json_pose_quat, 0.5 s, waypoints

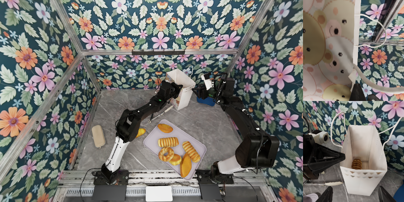R 456 -232 315, 76 53 -36, 57 -82 -2, 62. L 515 -144 275, 66 -75 -8, 6 -6 100, 0. Camera -115 62 881, 63 0 -77, -1 -100 -1
{"right": {"position": [0.456, -0.232, 0.315], "rotation": [0.177, -0.790, -0.238, -0.536], "gripper": 0.062}, "left": {"position": [0.515, -0.144, 0.275], "rotation": [0.633, 0.688, 0.262, 0.238], "gripper": 0.000}}

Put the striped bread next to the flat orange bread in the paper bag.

{"right": {"position": [0.379, -0.217, 0.283], "rotation": [0.128, -0.884, -0.247, -0.376], "gripper": 0.068}, "left": {"position": [0.516, -0.144, 0.269], "rotation": [0.624, 0.699, 0.260, 0.232], "gripper": 0.001}}
